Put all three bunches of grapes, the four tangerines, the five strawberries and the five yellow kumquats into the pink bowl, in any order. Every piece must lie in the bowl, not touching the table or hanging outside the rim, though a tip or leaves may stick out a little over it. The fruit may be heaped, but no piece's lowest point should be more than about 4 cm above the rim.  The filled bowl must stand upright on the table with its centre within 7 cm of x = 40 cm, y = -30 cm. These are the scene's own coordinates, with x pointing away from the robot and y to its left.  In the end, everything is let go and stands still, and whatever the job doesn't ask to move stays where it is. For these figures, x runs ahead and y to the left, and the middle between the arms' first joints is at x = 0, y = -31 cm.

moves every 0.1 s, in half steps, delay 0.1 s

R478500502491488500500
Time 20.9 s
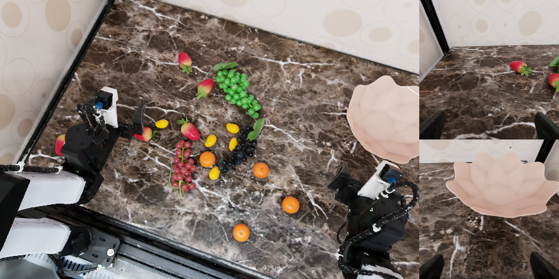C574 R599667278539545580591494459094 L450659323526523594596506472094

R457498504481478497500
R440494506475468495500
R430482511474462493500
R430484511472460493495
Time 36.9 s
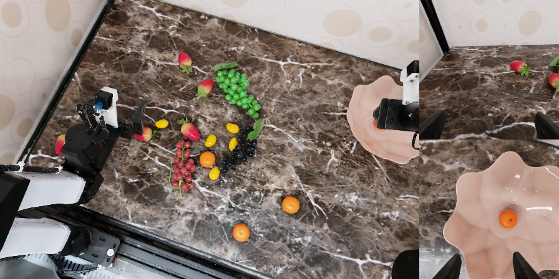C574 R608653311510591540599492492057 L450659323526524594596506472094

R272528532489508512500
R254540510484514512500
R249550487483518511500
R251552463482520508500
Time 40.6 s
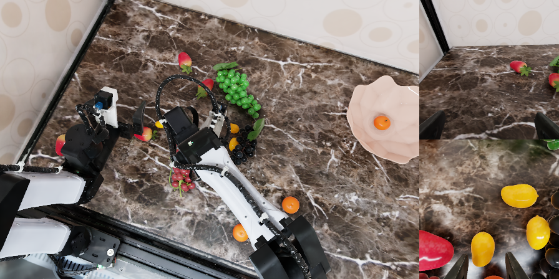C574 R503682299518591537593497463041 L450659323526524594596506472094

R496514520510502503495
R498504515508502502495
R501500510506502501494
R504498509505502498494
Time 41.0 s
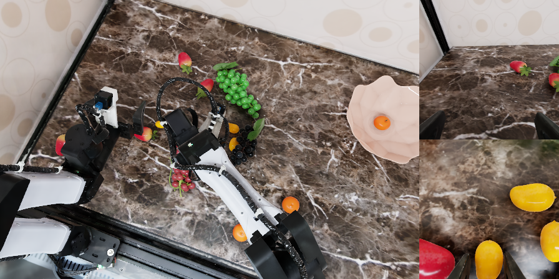C574 R502685301517590539593499463036 L450659323526524594596506472094

R505498507504502497494
R504498505503502499494
R504500505503502499494
R503500504503500499494
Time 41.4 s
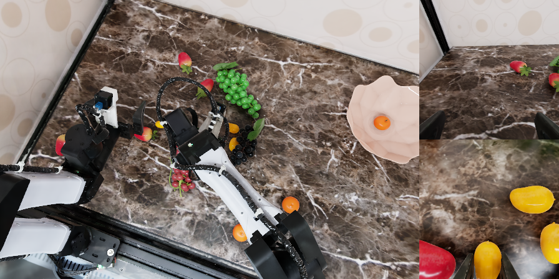C574 R502684302517590540593499462027 L450659323526524594596506472094

R503500504501500498494
R502500501500500500494
R502498501500500500494
R500498500500500500495
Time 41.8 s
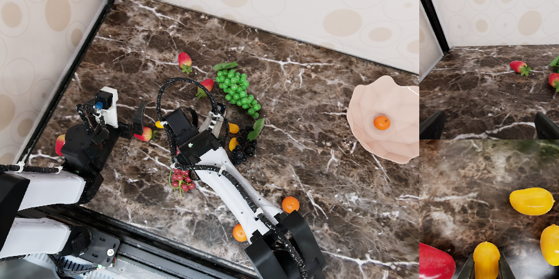C574 R502685302518589541592499462023 L450659323526524594596506472094

R500498500500500500495
R497474494500500500507
R493448487
R489406478
R485364473
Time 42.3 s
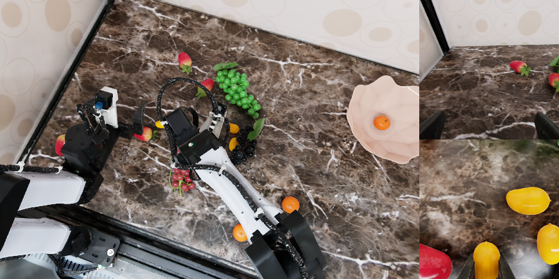C574 R503684301519590540592498461023 L450659323526524594596506472094

R484336471
R483358472506498506500
R486360467504498505500
R496404470
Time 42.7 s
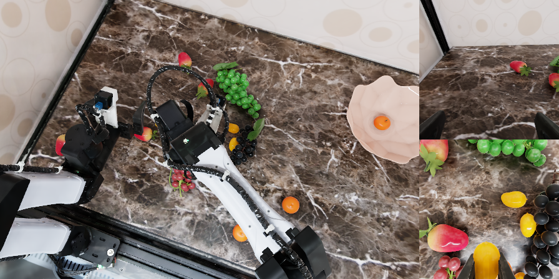C574 R501668300518590541592499461023 L450659323526524594596506472094

R497432476
R500454479
R497458485
R492456489
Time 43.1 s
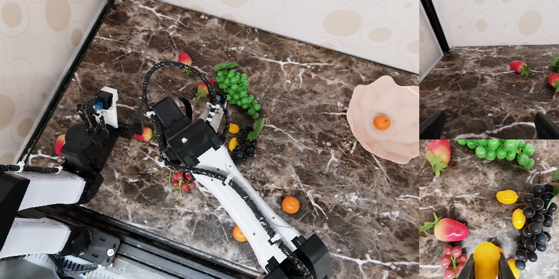C574 R502663297520590538592497461023 L450659323526524594596506472094

R490458492506498506500
R492464498506500506500
R496478500
R499496502
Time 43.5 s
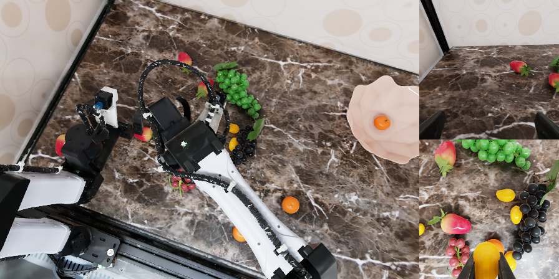C574 R501658296518590541592499461023 L450659323526524594596506472094

R502508501
R502510501
R502510501
R502510501
R500508500
R500508500
R502508501
R500508500
R500508500
R526512503
R552516506
R574514507
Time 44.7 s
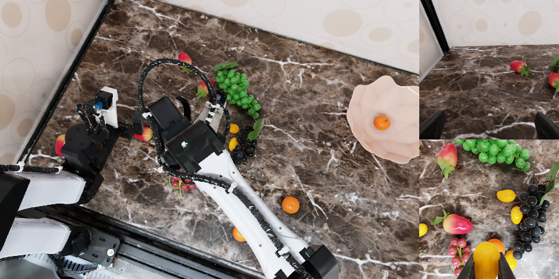C574 R502659296518590540592499461023 L450659323526524594596506472094

R583488519
R578470525510498508500
R569468524509494509500
R565478518507492508500
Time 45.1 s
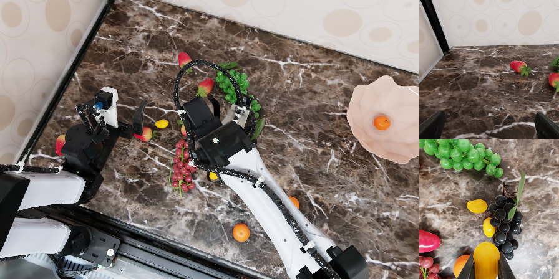C574 R517662296522590537591495458023 L450659323526524594596506472094

R568488517505492507500
R569488515503492506500
R570484518505492507500
R568482517505492507500
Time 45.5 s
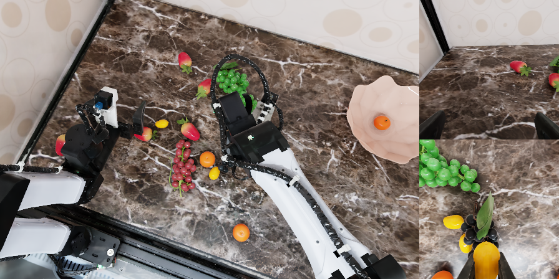C574 R531662298522590537590495457023 L450659323526524594596506472094

R569482515505492507500
R568482517505490507500
R569484515505490507500
R569484515505490507500
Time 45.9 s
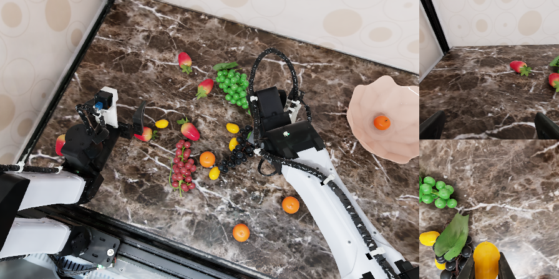C574 R545662300522590537590495457023 L450659323526524594596506472094

R569484515505490507500
R568482517505490507500
R568482517506490506500
R567482514506490506500
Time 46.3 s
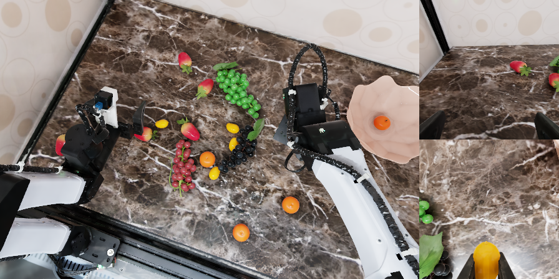C574 R560662301522591536590496456023 L450659323526524594596506472094

R567482514506490506500
R569482515506490506500
R571480516506490506500
R570480518509490505500
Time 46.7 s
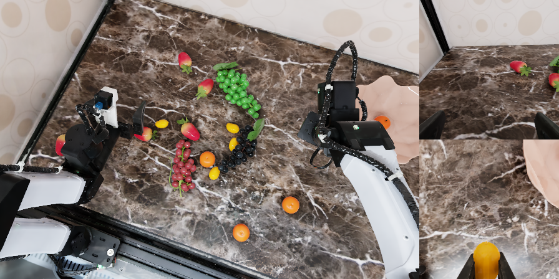C574 R574662302521592534589496456023 L450659323526524594596506472094

R570480523509488505500
R568482526509488505500
R570484530509488505500
R569492532509490505500
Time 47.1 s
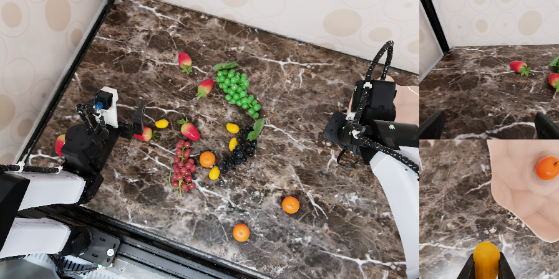C574 R586660302521591535589496456023 L450659323526524594596506472094

R570506530506490506500
R570518527504490505500
R571522528503490504500
R570522530504488505500
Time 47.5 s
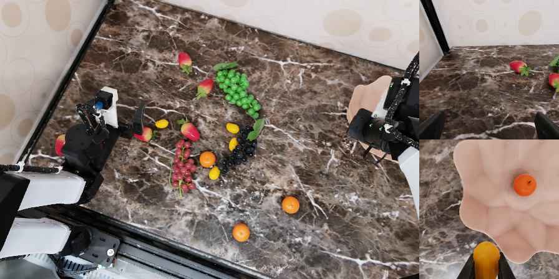C574 R599661303521591535589497455023 L450659323526524594596506472094

R571524533505488503500
R569532529505490503500
R567538528505490503500
R561548529507490504500
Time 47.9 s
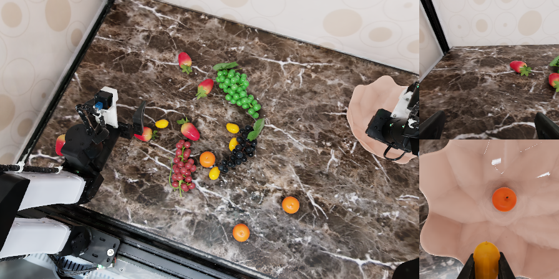C574 R612665305521592534589497455023 L450659323526524594596506472094

R557554529507490504500
R545562530507490504500
R534566530508490502500
R518558530510490503500
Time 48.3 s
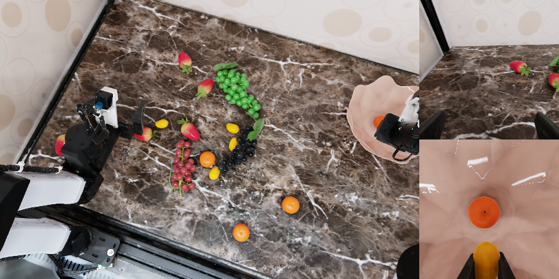C574 R622674305520593532589497455023 L450659323526524594596506472094

R510548528511492501500
R502534522510492503517
R500526516507494504517
R498522512505494503511
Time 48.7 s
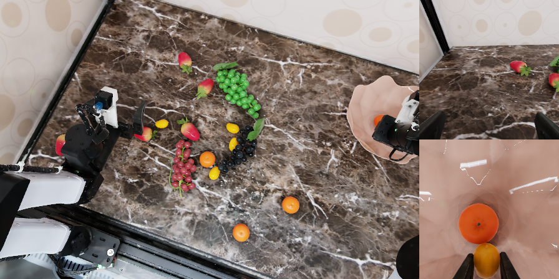C574 R624679307520592535590497457034 L450659323526524594596506472094

R499520511504494505500
R498520508504494505500
R496522507502494505500
R494490499503494504500
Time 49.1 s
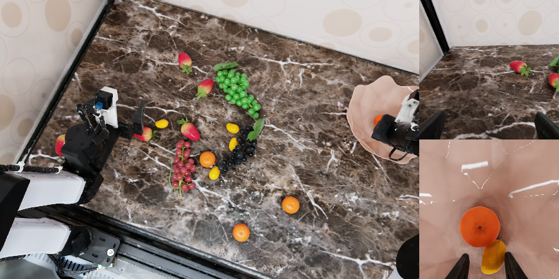C574 R624680308519591537590498457039 L450659323526524594596506472094

R489456491
R474406485503488502521
R460362478506482501521
R443328480510470499540
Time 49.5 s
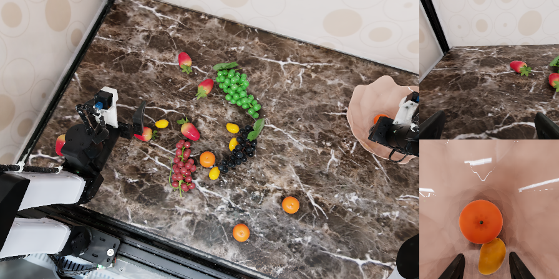C574 R622679306516592535592499460054 L450659323526524594596506472094

R454354488513474498533
R447366489513468498519
R456414494507476499500
R462440495504482500500
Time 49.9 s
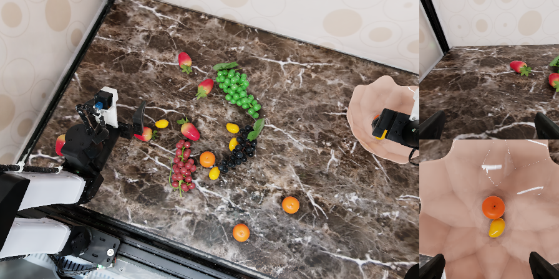C574 R618662304512590541596500471092 L450659323526524594596506472094

R475448500504490500500
R483450502505494498500
R486448504508496498500
R488450505508496498500
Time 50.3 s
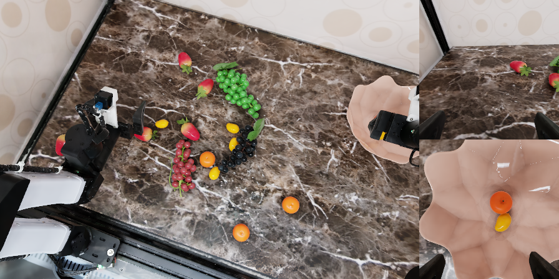C574 R615661303509591540597501475092 L450659323526524594596506472094

R490454506508496498500
R493462505506498497500
R496482503
hold
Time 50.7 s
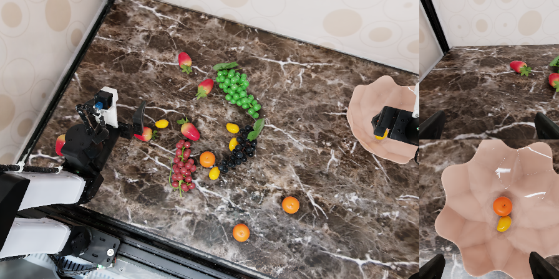C574 R614654304510589544597500477092 L450659323526524594596506472094

R501510498
R504510497
R503508499
R503508499
R503508499
R503508499
R503508499
R503508499
R501508498
R485508510499496502500
R440506542502482501500
R372504582504464500500
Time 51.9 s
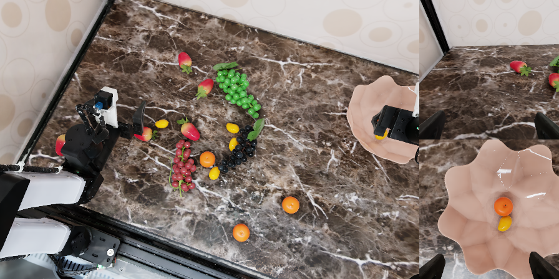C574 R613653304510589544597500478092 L450659323526524594596506472094

R293504618510444499500
R229506626512430500500
R301510582508450502500
R290508569510450503500
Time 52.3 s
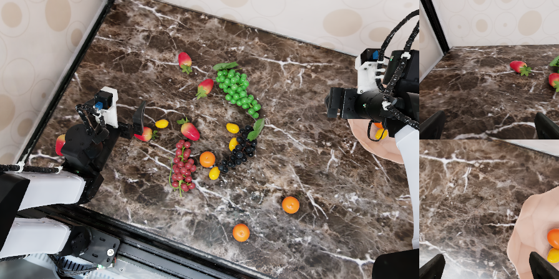C574 R580653320497587549600499507092 L450659323526524594596506472094

R278506551512448502500
R247502545515442502500
R239506522512442502500
R308506508509458505500
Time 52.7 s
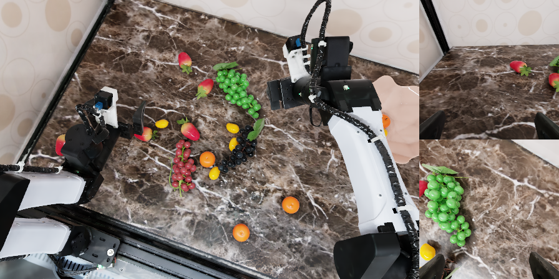C574 R543653327482585550593499535092 L450659323526524594596506472094

R413506509507480504500
R491504516505496503500
R518502521
R513504518
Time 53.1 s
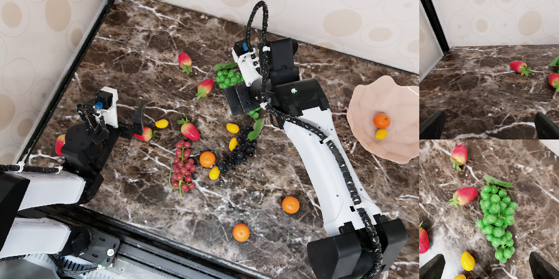C574 R524654326473583548587499549092 L450659323526524594596506472094

R503504515
R499504513
R500504512
R502502508
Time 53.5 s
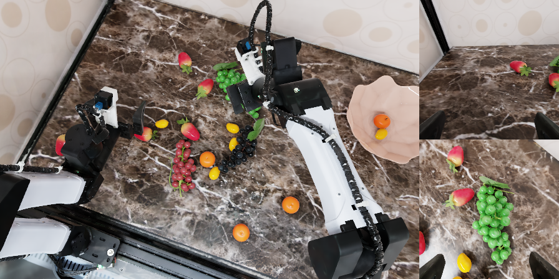C574 R525654327474583549587499549092 L450659323526524594596506472094

R502500505
R501498503
hold
hold
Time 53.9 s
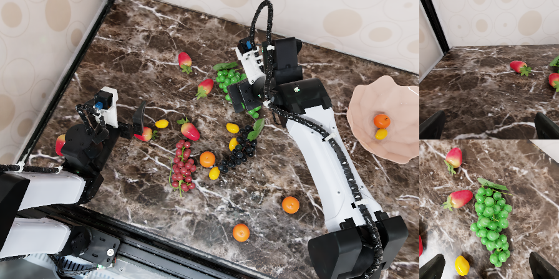C574 R525654328473582550587499549092 L450659323526524594596506472094

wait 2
R494516515501508494500
R491532529506516490500
R487550541508522486500
R487564541507526483500
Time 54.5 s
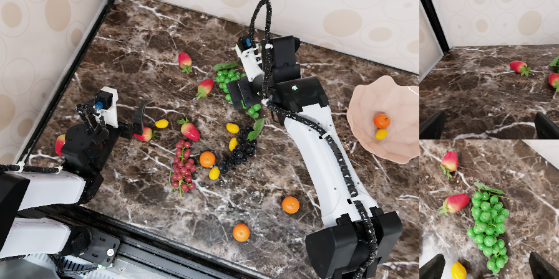C574 R525657331476582552589496546092 L450659323526524594596506472094

R483564539508522486500
R489560537509518489500
R497558535507514492500
R501556535506512497500
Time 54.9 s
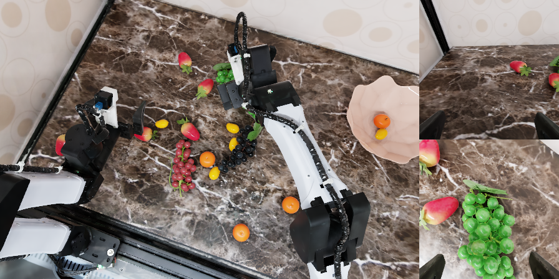C574 R522669336485583554591490540092 L450659323526524594596506472094

R499554531505508498500
R499550527505506498500
R499536522505506498500
R499526518505506498500
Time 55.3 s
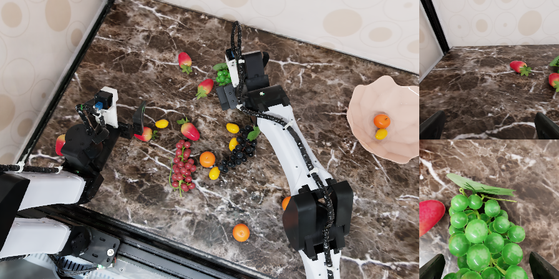C574 R522679340486582555592489538092 L450659323526524594596506472094

R499510513505506498494
R501498510505506498494
R502494508504506497488
R503494506503506499488
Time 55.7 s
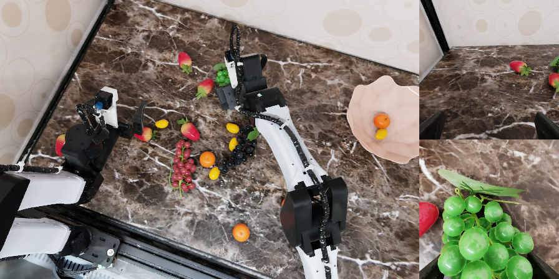C574 R521682341486582556592489538085 L450659323526524594596506472094

R504498505501506498488
R504504500499506497488
R504504500499504497488
R504504497499504497488
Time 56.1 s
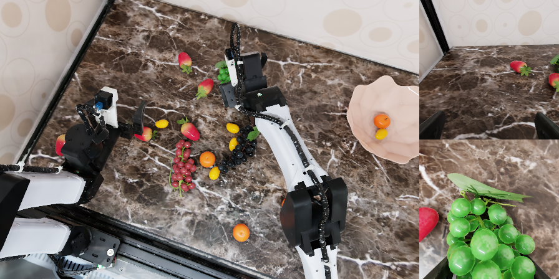C574 R521681342487581557592489537068 L450659323526524594596506472094

R502504497499502497488
R502504497498502499494
R498504495498500499494
R499480486498498499494
